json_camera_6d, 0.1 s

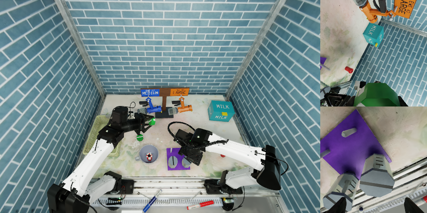R 158 288 734, -2 63 77, 84 43 -33, 72. L -49 78 713, 80 -12 59, 16 -90 -40, 46. Camera 883, 1 -64 -77
{"right": {"position": [0.158, 0.288, 0.734], "rotation": [0.543, -0.642, 0.542, 0.840, 0.431, -0.330], "gripper": 0.072}, "left": {"position": [-0.049, 0.078, 0.713], "rotation": [-0.577, -0.416, 0.702, 0.164, -0.902, -0.399], "gripper": 0.046}}

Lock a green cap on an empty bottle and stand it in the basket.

{"right": {"position": [0.158, 0.288, 0.734], "rotation": [0.543, -0.642, 0.542, 0.840, 0.431, -0.330], "gripper": 0.073}, "left": {"position": [-0.048, 0.076, 0.691], "rotation": [-0.543, -0.462, 0.701, 0.131, -0.871, -0.473], "gripper": 0.000}}
